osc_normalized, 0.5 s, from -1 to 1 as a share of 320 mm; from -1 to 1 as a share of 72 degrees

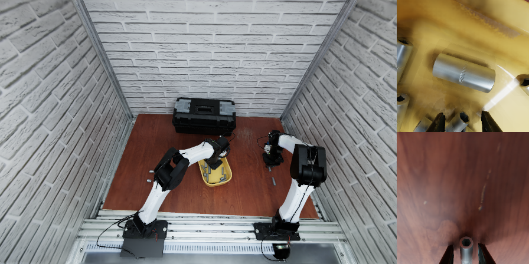R 340 -367 17, -10 -9 -99, 0 -100 9, 24. L 341 -20 26, 17 -7 -98, -76 -65 -9, 38. Camera -113 66 891, 63 0 -78, 1 -100 1

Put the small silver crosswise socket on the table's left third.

[0.000, 0.000, 0.000, 0.000, 0.000, 0.000, 0.48, -0.003, -0.001, -0.002, 0.001, 0.002, -0.001, 0.19]
